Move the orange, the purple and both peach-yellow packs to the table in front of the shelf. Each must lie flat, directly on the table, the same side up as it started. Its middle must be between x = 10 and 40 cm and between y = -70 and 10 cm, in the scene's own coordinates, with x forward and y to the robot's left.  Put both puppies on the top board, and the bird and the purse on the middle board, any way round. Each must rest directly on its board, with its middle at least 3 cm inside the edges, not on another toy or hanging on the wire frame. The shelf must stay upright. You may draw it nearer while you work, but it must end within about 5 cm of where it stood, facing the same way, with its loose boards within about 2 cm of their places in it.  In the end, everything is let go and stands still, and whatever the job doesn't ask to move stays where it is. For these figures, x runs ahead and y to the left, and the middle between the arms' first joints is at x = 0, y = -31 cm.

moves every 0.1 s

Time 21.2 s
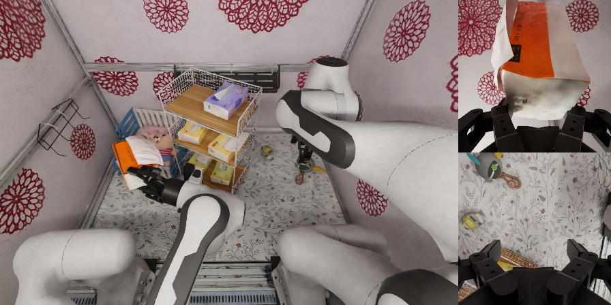C549 R561640371501600502504502400085e563559250 L428627336404493527490599491057e437615212

L470590500495471498490
L471591508492478489490
L470591515491484481490
L471591525490491473490
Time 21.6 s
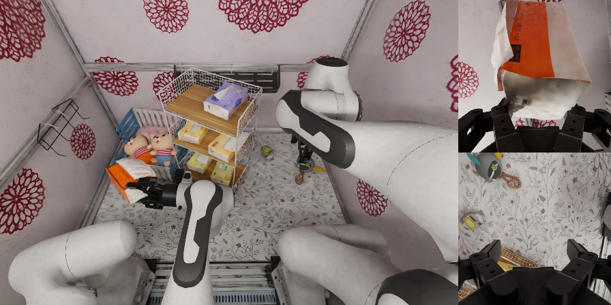C549 R561640371501600502504502400085e563559250 L419649338400499507498598481057e455614221

L469591530489495468490
L469591527490497470490
L469590522491498474490
L474582514494498483490
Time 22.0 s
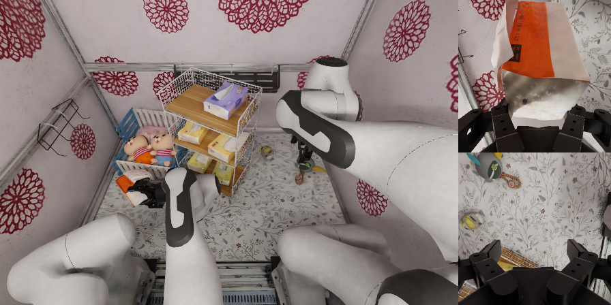C549 R561640371501600502504502400085e563559250 L409676348405530503528592471057e468605236

L479574509496498489490
L486558506498498494490
L490546504500499496490e523513528
L496534503502499497490e516514518
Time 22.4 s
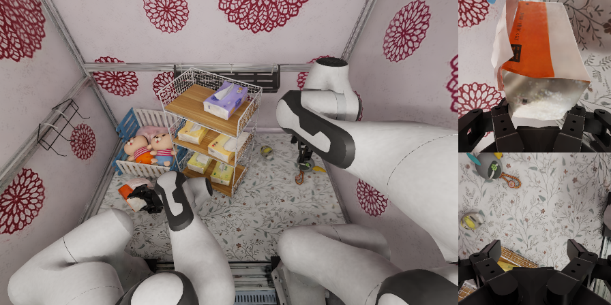C549 R561640371501600502504502400085e563559250 L404691349407536500534588466057e476604247

L500526503503499498490
L501521504503499499528
L500520505504499500528
L498523506504499500528
